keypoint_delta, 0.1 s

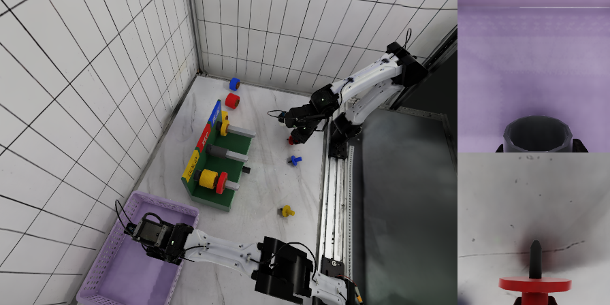R 287 761 503, -9 99 5, 65 2 76, 15. L -244 755 104, -52 85 13, 26 2 97, 37. Camera 798, 0 86 50, 100 1 0

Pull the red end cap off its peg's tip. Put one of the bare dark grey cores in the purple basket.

R503502501516501511496500488 L496506502487495471506497543
